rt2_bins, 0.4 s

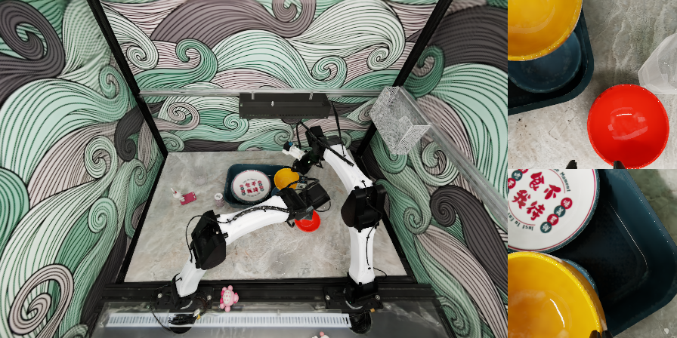R 474 -126 173, 23 43 -87, 82 -57 -6, 3. L 279 -119 176, 53 -21 -82, -27 -96 6, 25. Camera -125 53 884, 65 0 -76, 0 -100 0

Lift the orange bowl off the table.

0 129 129 126 128 128 129 255 124 127 120 128 127 138 184
